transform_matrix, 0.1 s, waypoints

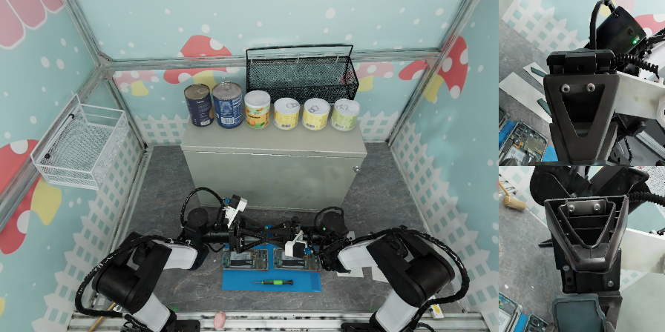R 235 2 169, -1 100 0, 70 1 71, 26. L 239 27 176, 0 -100 0, -75 0 66, 77. Camera -91 35 908, 62 3 -78, 2 -100 -3
right matrix: -0.710 0.704 -0.006 0.235 -0.002 0.006 1.000 0.002 0.704 0.710 -0.003 0.169; gripper: 0.026
left matrix: 0.658 -0.753 -0.001 0.239 0.000 0.001 -1.000 0.027 0.753 0.658 0.001 0.176; gripper: 0.077

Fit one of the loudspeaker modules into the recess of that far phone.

right matrix: -0.706 0.708 0.002 0.235 0.006 0.004 1.000 0.002 0.708 0.706 -0.007 0.169; gripper: 0.022
left matrix: 0.661 -0.750 0.006 0.242 0.006 -0.002 -1.000 0.026 0.750 0.661 0.004 0.175; gripper: 0.078
